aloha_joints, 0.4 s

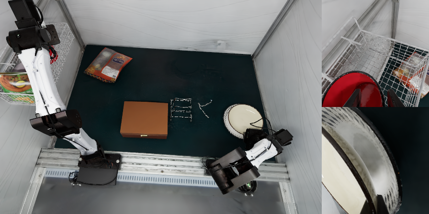R joints -59 50 22 -42 -32 39, 164 -407 64, 59 4 -80, -80 6 -59, 6. L joints 20 96 126 -66 -11 2, 384 490 432, 67 46 -58, 47 -87 -15, 36. Camera -158 10 927, 46 2 -89, 6 -100 1
[0.357, 1.675, 2.195, -1.159, -0.195, 0.043, 0.39, -1.024, 0.880, 0.384, -0.739, -0.554, 0.687, 0.07]

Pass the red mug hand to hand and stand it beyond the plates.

[0.361, 1.777, 2.305, -1.298, -0.182, 0.032, 0.39, -0.994, 0.945, 0.341, -0.640, -0.515, 0.705, 0.00]
